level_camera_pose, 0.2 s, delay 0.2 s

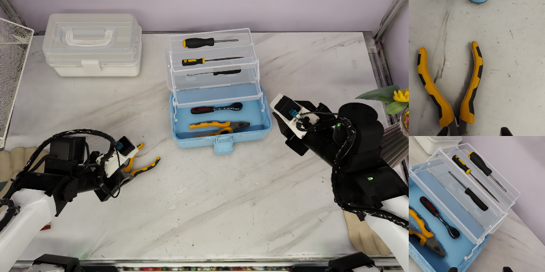R 171 612 333, -49 40 78, 63 -46 63, 33. L -195 782 248, 48 80 36, 62 -2 -79, 33. Camera 855, 0 91 41, 100 0 0
R543653333451540578563454563033 L451696312548580536562498421033

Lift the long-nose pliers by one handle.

R543653333451540578563454563031 L457700318548579538562501421032
